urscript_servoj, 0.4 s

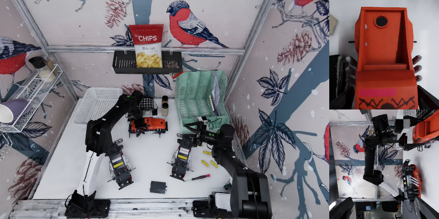R joints -4 76 32 44 -76 90, 296 -162 243, 29 96 -1, -2 0 -100, 86. L joints -20 139 128 -69 24 63, 450 56 81, 1 -44 -90, -100 -6 2, 85. Camera -117 -41 903, 64 -2 -77, 1 -100 3
servoj([-0.0745, 1.3319, 0.5568, 0.7694, -1.3244, 1.5761]) # right
rq_move(2) # right
servoj([-0.3515, 2.4189, 2.2395, -1.2037, 0.4181, 1.0992]) # left
rq_move(6) # left

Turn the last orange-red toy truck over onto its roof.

rq_move(0) # right
rq_move(125) # left
